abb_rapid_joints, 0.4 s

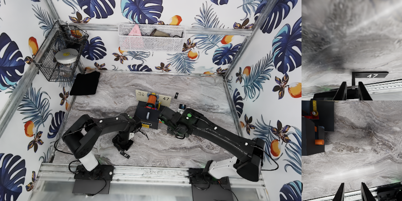R joints 58 80 76 -78 20 67, 187 -120 199, 36 -7 -93, -20 -98 -1, 25. L joints -43 96 50 -64 4 -13, 121 175 30, -31 18 -93, -48 -88 -1, 18. Camera -144 17 936, 56 0 -83, 3 -100 2
T_ROB_R: MoveAbsJ [57.8,79.7,75.7,-77.6,20.3,67.2], vmax, fine, tool0;
T_ROB_R: g_MoveTo 25.1;
T_ROB_L: MoveAbsJ [-42.9,96.1,50.1,-64.5,4.5,-13.2], vmax, fine, tool0;
T_ROB_L: g_MoveTo 17.6;

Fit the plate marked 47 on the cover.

T_ROB_R: g_MoveTo 25.6;
T_ROB_L: MoveAbsJ [-43.1,97.5,48.8,-61.9,5.0,-12.7], vmax, fine, tool0;
T_ROB_L: g_MoveTo 18.0;
